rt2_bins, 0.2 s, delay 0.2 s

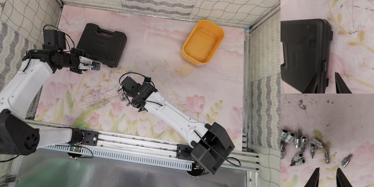R 209 -2 49, -1 -1 -100, -6 -100 1, 27. L 369 283 108, 37 -33 -87, -91 8 -42, 30. Camera 140 3 738, 17 2 -99, 14 -99 0

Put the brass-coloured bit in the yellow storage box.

0 128 128 123 129 127 128 179 129 128 128 128 128 129 169
